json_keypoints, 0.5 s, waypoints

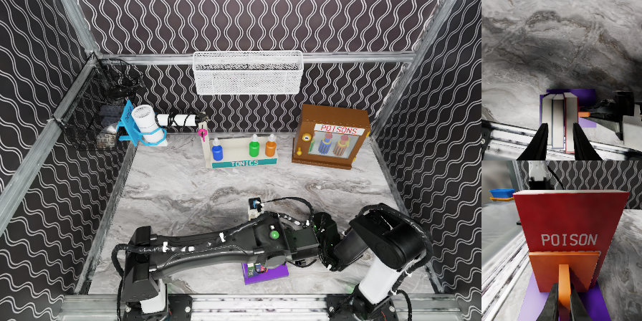R 143 -48 69, -18 97 -18, 98 18 0, 10. L 142 10 202, 49 9 -87, 18 -98 0, 28. Camera -122 51 888, 62 1 -78, 0 -100 -1
{"right": {"points": [164.3, -163.9, 90.1, 128.0, -50.5, 69.0, 157.3, -45.1, 68.9]}, "left": {"points": [83.2, 0.1, 305.9, 146.2, -13.1, 201.9, 137.9, 33.9, 201.8]}}

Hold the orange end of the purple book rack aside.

{"right": {"points": [164.6, -163.4, 89.7, 115.7, -52.5, 68.3, 170.3, -42.3, 68.1]}, "left": {"points": [83.2, 2.5, 308.8, 145.7, -9.8, 204.4, 137.4, 36.2, 204.5]}}
